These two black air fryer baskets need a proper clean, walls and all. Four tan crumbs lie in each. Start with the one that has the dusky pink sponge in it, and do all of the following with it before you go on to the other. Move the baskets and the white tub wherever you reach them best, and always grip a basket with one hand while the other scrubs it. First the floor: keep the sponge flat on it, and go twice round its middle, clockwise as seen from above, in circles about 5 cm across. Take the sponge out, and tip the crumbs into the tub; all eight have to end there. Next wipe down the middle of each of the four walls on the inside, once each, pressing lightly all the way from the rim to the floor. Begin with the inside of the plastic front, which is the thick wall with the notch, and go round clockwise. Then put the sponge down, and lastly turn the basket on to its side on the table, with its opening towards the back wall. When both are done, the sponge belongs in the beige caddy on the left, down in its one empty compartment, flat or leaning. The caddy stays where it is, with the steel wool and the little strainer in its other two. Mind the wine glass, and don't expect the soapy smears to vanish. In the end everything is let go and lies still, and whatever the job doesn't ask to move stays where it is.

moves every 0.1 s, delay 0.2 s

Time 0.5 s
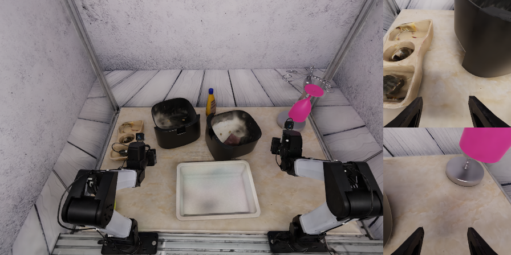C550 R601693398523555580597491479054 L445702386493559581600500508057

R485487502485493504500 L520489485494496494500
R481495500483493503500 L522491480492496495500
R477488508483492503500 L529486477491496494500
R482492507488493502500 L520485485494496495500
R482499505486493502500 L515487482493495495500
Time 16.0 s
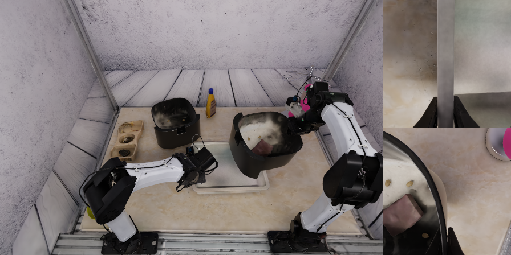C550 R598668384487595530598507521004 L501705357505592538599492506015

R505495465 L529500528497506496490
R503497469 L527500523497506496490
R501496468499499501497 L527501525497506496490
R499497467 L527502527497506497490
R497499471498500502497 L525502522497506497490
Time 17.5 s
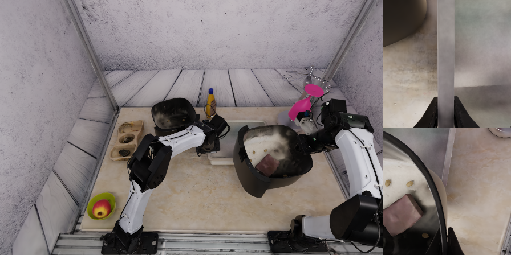C550 R598666363487594533598507518004 L517704392508592538599490503014

R489502487497504499497 L511507517497504498490
R491502488497504498497 L510507516498504498490
R492502488497503497497 L510508516498503497490
R495501490498503497497 L510507513498503497490
R497501491498503497497 L510507511498503497490
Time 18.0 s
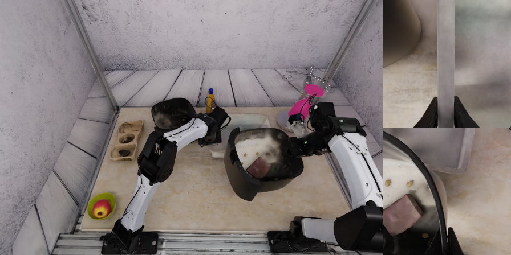C550 R589666360484594531598511518004 L519704402508592537600490502014

R499501491499504497497 L510507510499503497490
R499500492499503497497 L510507509499503497490
R499500492499503497497 L510507510499503498490
R499500493500502497497 L510507511499502497490
R501500494500502497497 L510507508499502498490
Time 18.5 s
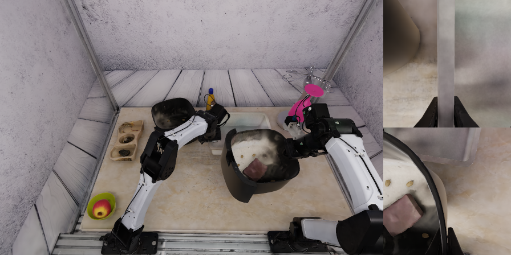C550 R586667359484594530598511517004 L519704406509593537599490502014

R503499495500502496497 L509507505499502498490
R505499496500502496497 L509506503499502498490
R505499497500502496497 L509507502499502498490
R505499497500502497497 L509507502499502498490
R505499497500502497497 L509507502499502498490
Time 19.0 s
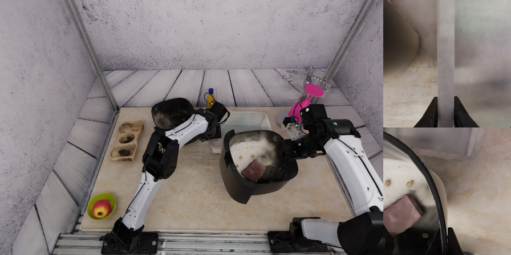C550 R585667358484594529598511517004 L519704408509593537599490502014

R504498497501502497497 L508507501499502498490
R503498497 L507505499499502498490
R501499498 L506504498
L506504498
L505503497
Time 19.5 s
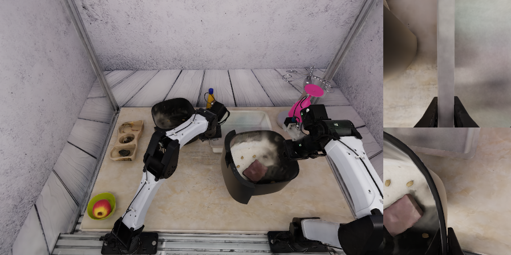C550 R586666357487594530598508515004 L520705409510593537599489502014

L505502497
L504501497
L503501497
L502501498
L501501498
L501501498
L501501498
L501501498
L501501498
L501501498
L501501498
L501501498
hold
L501501498
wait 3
R493512506502501501497 L501500498500501500538
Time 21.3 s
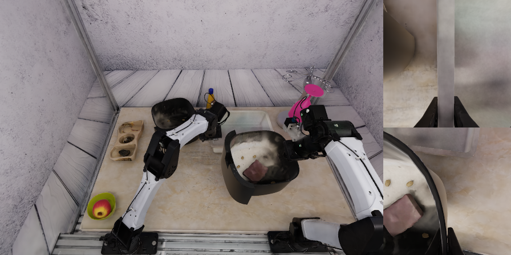C550 R586667357488594531599508515004 L520706409511593536599488502014

R485524511504502501497 L500500498500501500538
R480533511504502501497 L502496502501500499526
R479532511505502501497 L507482512506497494500
R482525512507503501497 L508477515508497493500
R484524514508503501497 L506470510506497494500
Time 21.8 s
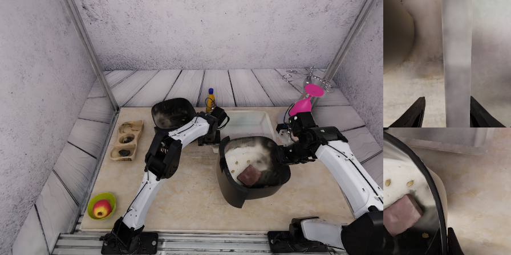C550 R581677357487595527598509516004 L518712405506595529600494498051

R485526514508502501497 L503462506505497495500
R489520514508502501497 L501461503504497496500
R493520513507501500497 L501453496503499497535
R495520513507501500497 L502444490503501498535
R497515514506501500497 L503446491503501498518
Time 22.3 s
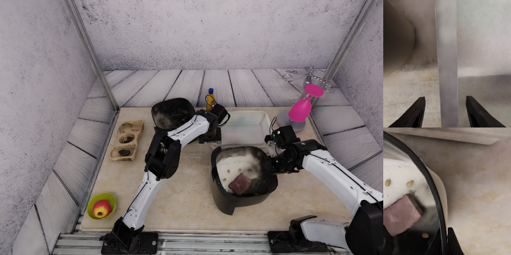C550 R574692356486595527598509517004 L519707405507595531600493499067

R499513511505501500497 L509446484505506498500
R500509509504501500497 L513450477505511499500
R500507509504501500497 L513457475504512500500
R500503509504501500497 L514461470504515501500
R500499509504501500497 L512465467503516501500
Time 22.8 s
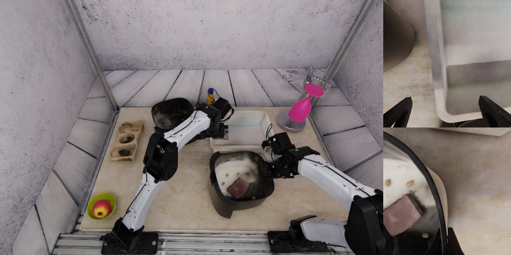C550 R574700356487595527598509517004 L523692400511594533599492490085

R501498508504501500497 L510468467503515501500
R501497508504501499497 L511467465503516501500
R501497508504501499497 L512468463503517501500
R501497507503500499497 L510471466502516501500
R501497507503500500497 L510474463502517501500
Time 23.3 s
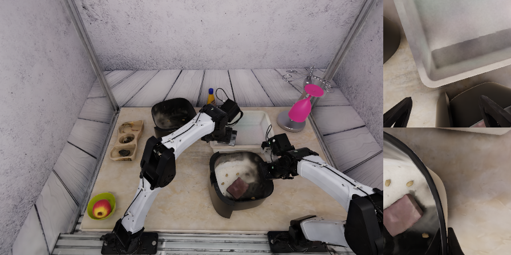C550 R573701357487595528598509516004 L529684387514594532595496470085

R501497506 L509476461502517501500
R501498505 L507479464501515501500
R501498505 L509478462501516501500
R500498503 L509480462501517500500
R500499502 L506482463501516501500
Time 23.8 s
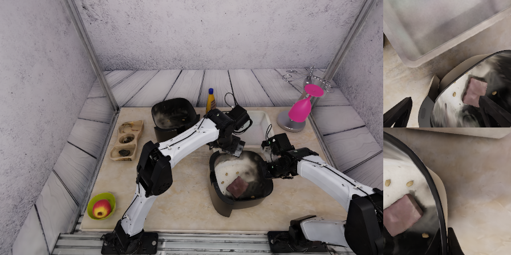C550 R573700358486595529598509516004 L534679373518594528587499450085

R500499502 L504484465501514500500
R501499502 L503484471501511499500
R501499502 L501486476501509499500
L501486481501507498500
L501487484501506498500
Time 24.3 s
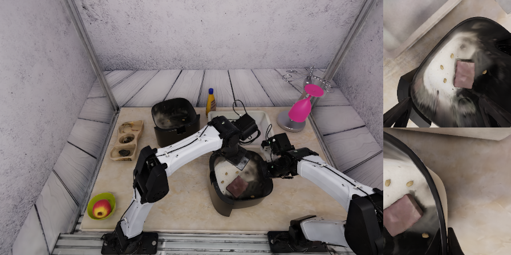C550 R573700358486595530598509517004 L537677360519595524576501435085

L500487486501505498500
L500487488501505498500
L499487488501504498500
L499487488501504498500
L499487487501504498500
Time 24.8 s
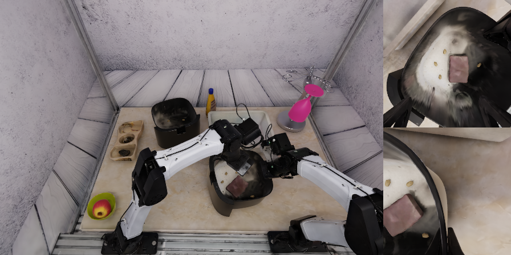C550 R573700358486594530598509517004 L538677355520595523571502430085

L499487490501503498500
L498487493501502497500
L497488496501501497500
L497488497501500497500
L497488498501500497500
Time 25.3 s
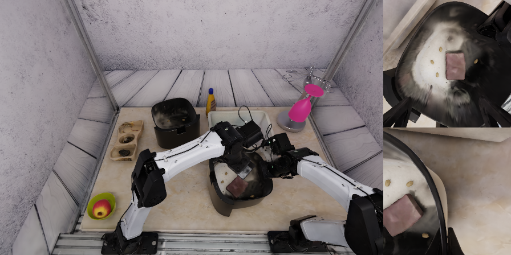C550 R573700358486594530598509517004 L539677352520596522569502428085

L498488498501500497500
L498489498501500497500
L499493499
hold
L501502501
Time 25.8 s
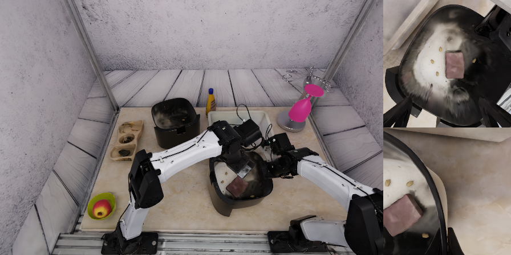C550 R573700358486594530598509517004 L538673352523595523569501428085

L501502501
L501502501
L501502501
L501502501
L501502501
L501502501
L501502501
L501502501
L507513504501499500500
L514525507
L517537509
L519546509500499502500
L516539507
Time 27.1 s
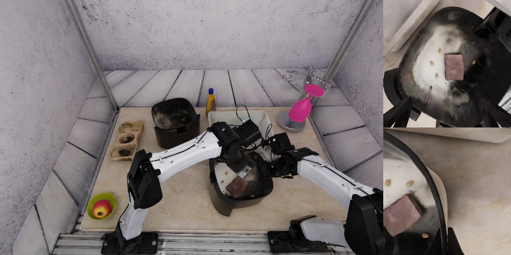C550 R573700358486594530598509518004 L539676353524594523569501428085

L515538508
L513538509
L511533508
L508539504
L507542501
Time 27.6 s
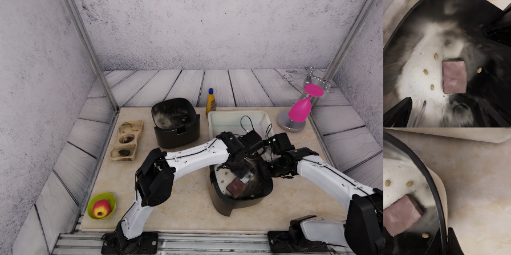C550 R573700358486594530598509518004 L544691355522595522568501427085

L505534500
L506532496502498499500
L507528494502498498500
L505526493502498499500
L505522495
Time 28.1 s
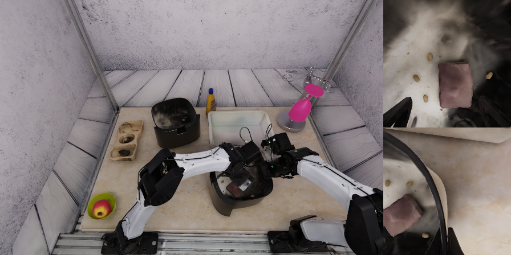C550 R573700358486594530598509517004 L544706353522595522568501427085

L505519498502497500500
L503519498501497501500
L501517499501498502500
L500517499501498503500
L500516499501498502500
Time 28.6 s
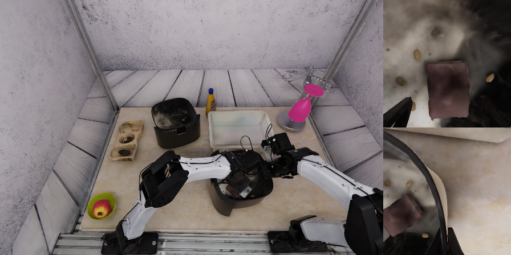C550 R573700358486594530598509517004 L546712350523595522568501427085

L499517499501498503500
L499517498500498503500
L499517498500498503500
L499516498501498503500
L498513499501498502500
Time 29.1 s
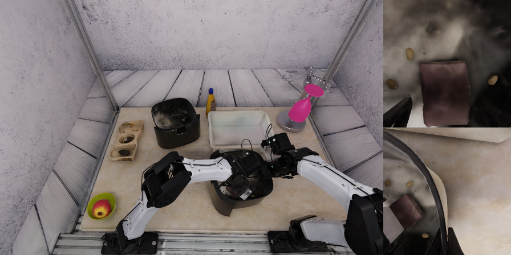C550 R573700358486594530598509517004 L546715349522595522568501427085

L498510500501498502500
L498509501501498502500
L498507501501498502500
L498508501501498503500
L498507501500498503500
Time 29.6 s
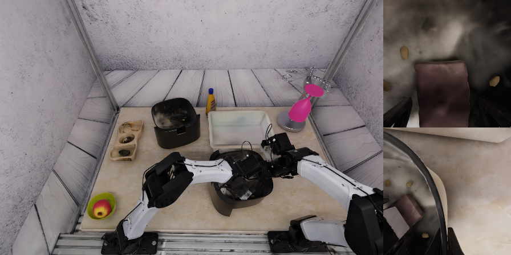C550 R573700358486594530598509517004 L546716349522595522568501427085

L498505500
hold
hold
hold
L500499500500500500460
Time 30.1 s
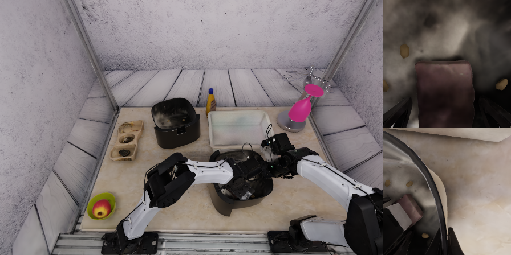C550 R573700358487595530598509517004 L546718349520595523570503428085

L500499500500500500460
L501499500500501500460
L501499500500501500460
L501499500500501500460
L501499500500501499460
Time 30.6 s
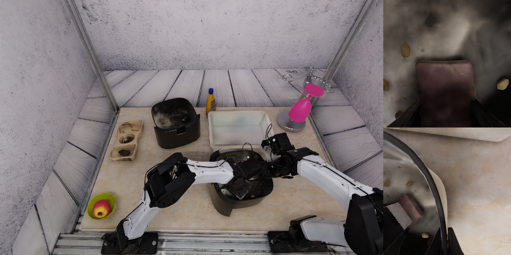C550 R573700358487595530598509517004 L546718349519595523570503428053

L490503498499499504490
L479506497498498509490
L474505502498499511490
L471504507499499512490
L479503514501500508490
L486502522503500504490
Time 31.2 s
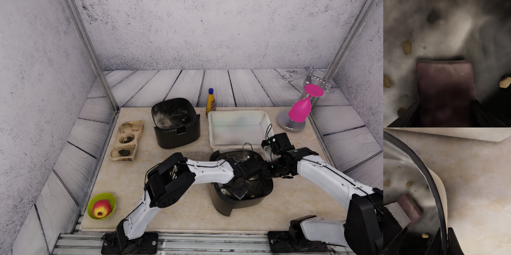C550 R573700358487595530598509517004 L544718349516596523570505428053

L498503523503500499490
L508505522503500495490
L516506515502500492490
L520505508500500489490
L520506499497501489490
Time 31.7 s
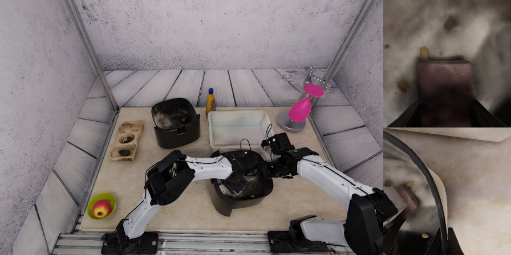C550 R573700358487595530598509517004 L544718355517595525570506429053

L520506493495500489490
L515507486494500492490
L511508479493499494490
L504510474492499498490
L498511469491500501490
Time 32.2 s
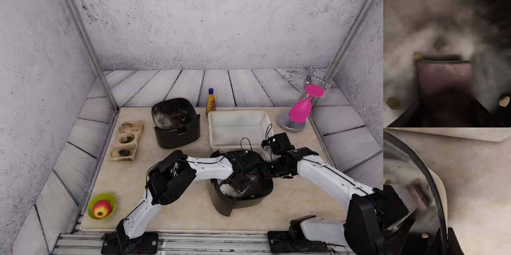C550 R573700358487595530598509517004 L549718354526594524571498429053

L488511468491500505490
R499499501 L479511469491499509490
R498499502 L470510472491499513490
R498499502 L463509474492499515490
R498499502 L459507482494499517490
